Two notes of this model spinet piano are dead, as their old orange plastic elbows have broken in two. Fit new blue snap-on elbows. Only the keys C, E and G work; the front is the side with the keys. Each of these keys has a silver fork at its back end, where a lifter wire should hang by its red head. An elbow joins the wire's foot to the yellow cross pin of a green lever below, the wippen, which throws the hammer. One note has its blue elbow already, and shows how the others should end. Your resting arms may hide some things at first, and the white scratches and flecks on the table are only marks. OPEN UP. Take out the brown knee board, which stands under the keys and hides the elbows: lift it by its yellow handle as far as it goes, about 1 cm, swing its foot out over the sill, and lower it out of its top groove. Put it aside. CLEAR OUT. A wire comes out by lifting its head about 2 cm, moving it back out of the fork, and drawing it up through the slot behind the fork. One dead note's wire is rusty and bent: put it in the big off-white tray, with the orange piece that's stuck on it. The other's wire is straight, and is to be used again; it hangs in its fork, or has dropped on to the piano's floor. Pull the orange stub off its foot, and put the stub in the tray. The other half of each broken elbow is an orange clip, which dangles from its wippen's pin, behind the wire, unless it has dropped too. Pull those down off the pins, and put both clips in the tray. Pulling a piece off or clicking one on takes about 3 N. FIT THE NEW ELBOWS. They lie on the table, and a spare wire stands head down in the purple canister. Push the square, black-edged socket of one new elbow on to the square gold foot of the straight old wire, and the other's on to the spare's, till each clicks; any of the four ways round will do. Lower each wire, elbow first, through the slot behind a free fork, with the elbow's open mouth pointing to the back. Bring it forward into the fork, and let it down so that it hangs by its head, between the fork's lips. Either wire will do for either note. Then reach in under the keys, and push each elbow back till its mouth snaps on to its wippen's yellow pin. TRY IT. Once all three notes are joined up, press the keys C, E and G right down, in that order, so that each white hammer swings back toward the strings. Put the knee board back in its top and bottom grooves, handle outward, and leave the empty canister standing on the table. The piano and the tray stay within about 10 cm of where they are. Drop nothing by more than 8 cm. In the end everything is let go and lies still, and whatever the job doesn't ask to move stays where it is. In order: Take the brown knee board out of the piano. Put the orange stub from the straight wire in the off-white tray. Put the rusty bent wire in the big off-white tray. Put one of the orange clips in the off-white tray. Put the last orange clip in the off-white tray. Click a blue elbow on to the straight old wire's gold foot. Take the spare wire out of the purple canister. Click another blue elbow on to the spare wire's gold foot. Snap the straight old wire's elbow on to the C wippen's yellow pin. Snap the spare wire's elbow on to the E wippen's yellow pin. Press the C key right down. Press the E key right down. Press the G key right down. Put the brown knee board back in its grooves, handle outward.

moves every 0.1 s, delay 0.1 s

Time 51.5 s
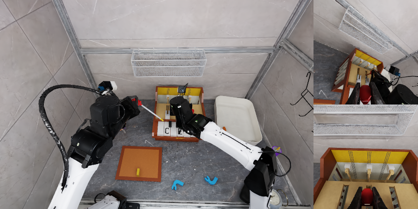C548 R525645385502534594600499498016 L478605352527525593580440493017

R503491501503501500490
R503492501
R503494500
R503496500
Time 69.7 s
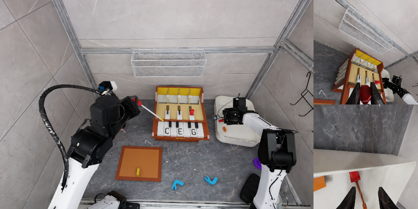C548 R608704404498580559490441580036 L478605352527525593580441493017

hold
hold
hold
hold
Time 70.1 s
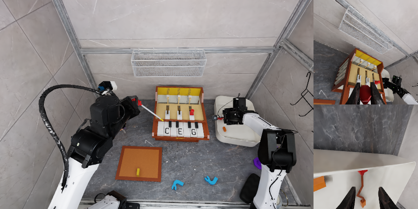C548 R607704404498580559490441580037 L478605352527525593580441493017

R500478492
R500457485500501501500
R499444468501507505500
R498431456505513508500
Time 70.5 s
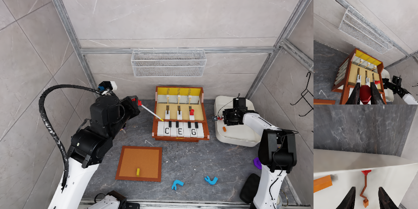C548 R607703401497582557491443582037 L478605352527525593580441493017

R495440450507515511500
R491463448506515512500
R491484455504515512500
R488497459504514512500
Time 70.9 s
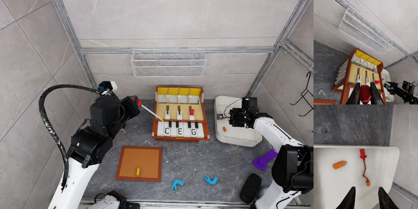C548 R606686386497578562507438578037 L478605352527525593580441493017

R483495463507513512500
R481491464511512512500
R481490467513512512500
R482491469514512512500
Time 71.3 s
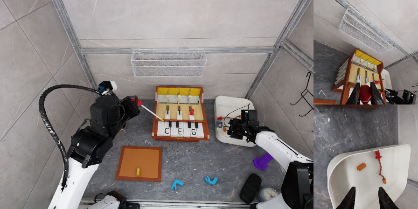C548 R600689371495577563523439576037 L478605352527525593580441493017

R482494471514513512500
R488491483512510509500
R488491484512510509500
R488492482513511510500
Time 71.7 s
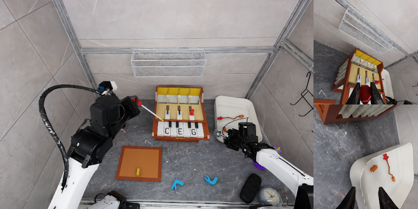C548 R593692360493572569535437569037 L478605352527525593580441493017

R483498471513511511500
R489495480511509509500
R490493483512511510500
R489494482513512511500
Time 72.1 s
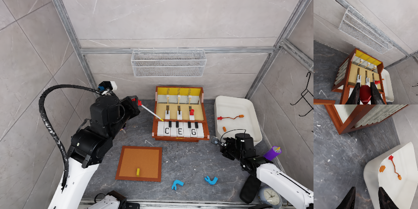C548 R587695351491566574544436563037 L478605352527525593580441493017

R485499472514513512500
R490496481511510509500
R492493485512513511500
R488494485513514513500
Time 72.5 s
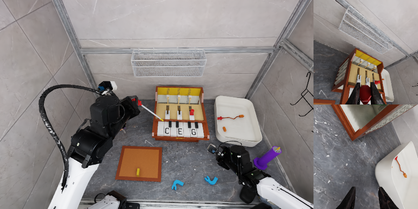C548 R581698342489561579553436556037 L478605352527525593580441493017

R485498479513514514500
R480500482513516517500
R479497490514520520500
R485493497513518518500
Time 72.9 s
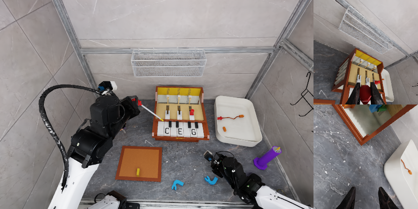C548 R572702334488555583562439549037 L478605352527525593580441493017

R484491505513519520500
R480488512513520523500
R481488512512517520500
R474482519512516523500
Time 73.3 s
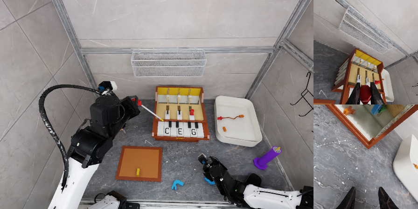C548 R564708332492551586573444540037 L478605352527525593580441493017

R470475528513516526500
R469478529512514524500
R467482528511513523500
R468484528510512523500
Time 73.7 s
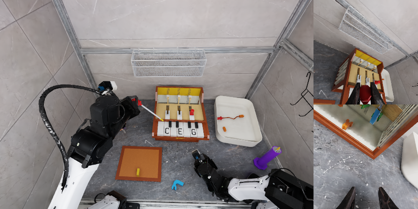C548 R554708338494545589585455528037 L478605352527525593580441493017

R467485529509512522500
R466486529508512523500
R466487529508512522500
R467489527507511521500
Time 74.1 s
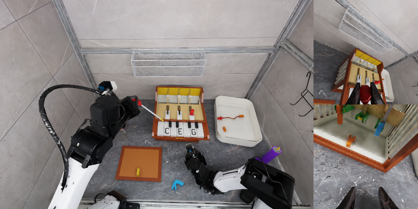C548 R543708347494540591593470519037 L478605352527525593580441493017

R469492527506511520500
R470493527506511520500
R472493527505511518500
R482493519504509514500
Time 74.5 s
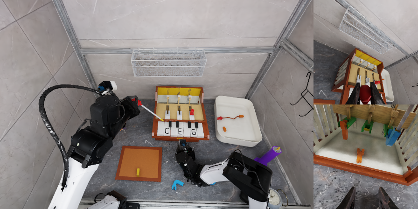C548 R531709356494536593598487511037 L478605352527525593580441493017

R491494518503507509500
R499498518501506505500
R500500520501505503500
R501500519500504502500
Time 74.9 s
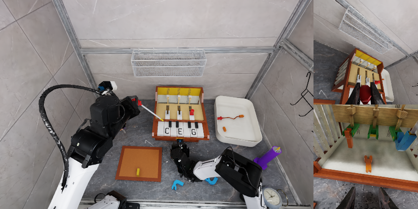C548 R526709361494535594600496508037 L478605352527525593580441493017

R501500516500504502500
R499499513500503502500
R498499511
R499499510
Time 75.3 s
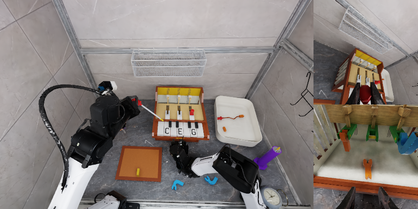C548 R525710366496536593600498505037 L478605352527525593580441493017

R500499511
R500499511
R500498509
R501497506
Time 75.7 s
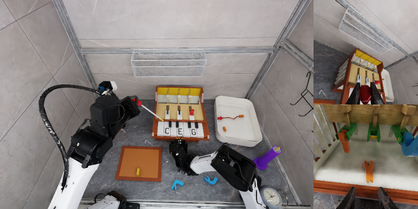C548 R525711368496536593600498505037 L478605352527525593580441493017

R501496503
R501495503
R502495503
R502495503
R502495503
R502496502
R502497502
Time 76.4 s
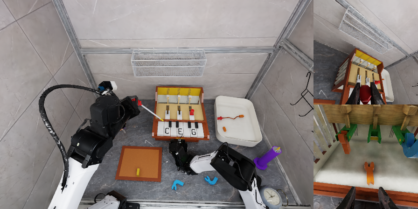C548 R524711369496536593600499505037 L478605352527525593580441493017

R502498501
R502499501
hold
hold
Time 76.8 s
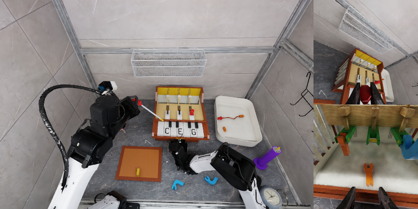C548 R525710370497535594600499504037 L478605352527525593580441493017

hold
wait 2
R500503509498497500500
R501505517497494500500
R501507521497492500500
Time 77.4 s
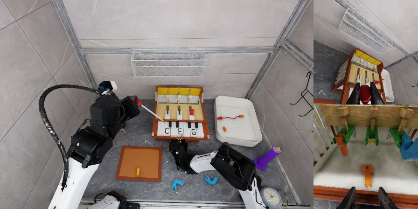C548 R526710371497535594600499503037 L478605352527525593580441493017

R498508519497491500500
R493507511497491500500
R489505507498492501500
R488503506499493501500
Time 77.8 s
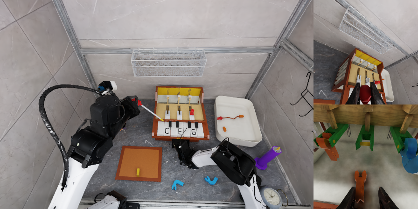C548 R529713377495538592600498507037 L478605352527525593580441493017

R490505506499494501500
R493506506499495501500
R494506507499495501500
R494505507500495501500
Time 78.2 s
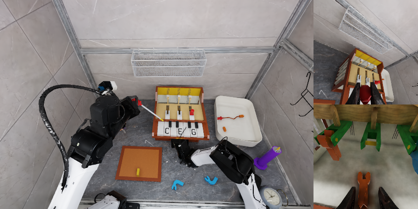C548 R528714379492540591599498510037 L478605352527525593580441493017

R493502505500495502500
R493500502501496502500
R493501500500497502500
R493500500500497501500
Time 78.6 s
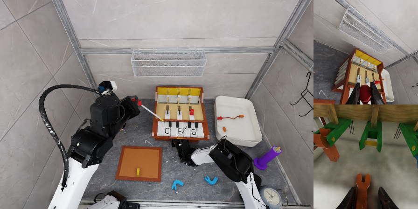C548 R528715381491540591599498511037 L478605352527525593580441493017

R493500500500497501500
R494501499500497501500
R495501499
R496500499
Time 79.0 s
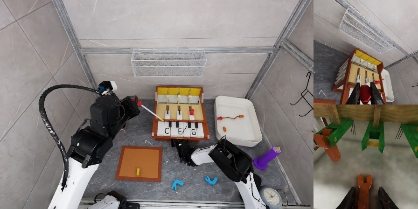C548 R527715381490540591599498512037 L478605352527525593580441493017

R497500499
hold
hold
hold
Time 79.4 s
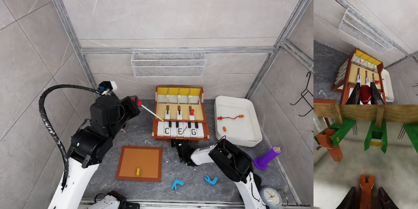C548 R526715381488540591599499513037 L478605352527525593580441493017

hold
R501500500500500500463
R501500500500500500463
R500500500500500500485
R500500500500500500488
